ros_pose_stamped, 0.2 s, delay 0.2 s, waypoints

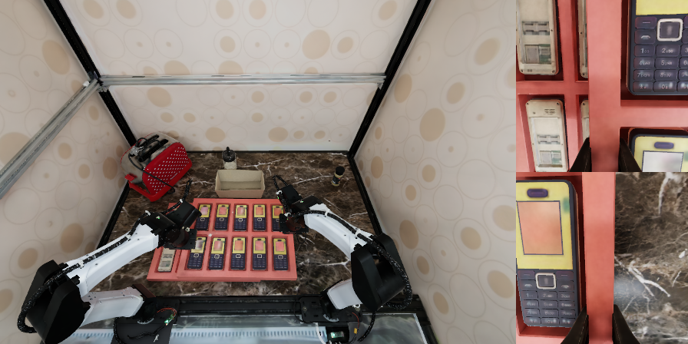R 259 -185 82, 22 3 -97, -2 -100 -4, 22. L 209 198 84, 26 2 -96, -2 -100 -3, 22. Camera -129 -55 885, 64 -1 -77, -1 -100 0
right_pose: {position: {x: 0.2586, y: -0.1852, z: 0.0824}, orientation: {x: -0.993, y: 0.012, z: -0.112, w: 0.018}}
right_gripper: {position: 0.0215}
left_pose: {position: {x: 0.2088, y: 0.1982, z: 0.0843}, orientation: {x: -0.991, y: 0.011, z: -0.133, w: 0.013}}
left_gripper: {position: 0.0218}

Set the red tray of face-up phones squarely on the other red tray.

right_pose: {position: {x: 0.2709, y: -0.1162, z: 0.0851}, orientation: {x: -0.990, y: 0.008, z: -0.139, w: 0.010}}
right_gripper: {position: 0.0087}
left_pose: {position: {x: 0.2186, y: 0.2652, z: 0.0816}, orientation: {x: -0.989, y: 0.004, z: -0.144, w: 0.017}}
left_gripper: {position: 0.0086}
